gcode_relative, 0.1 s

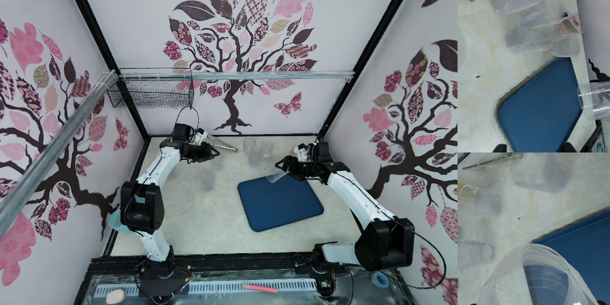R 344 -192 198, 51 54 -67, -8 -75 -66, 70. L 412 115 219, 29 -77 -57, -21 -63 75, 35. Camera -132 69 878, 64 -2 -76, -3 -100 1

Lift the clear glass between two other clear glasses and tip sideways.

T1 G91 G1 X-8.6 Y-17.0 Z-0.3 A-4.8 B-0.2 C0.0 S29.2
T2 G91 G1 X-2.3 Y11.5 Z4.4 A5.7 B-1.6 C-1.6 S35.7
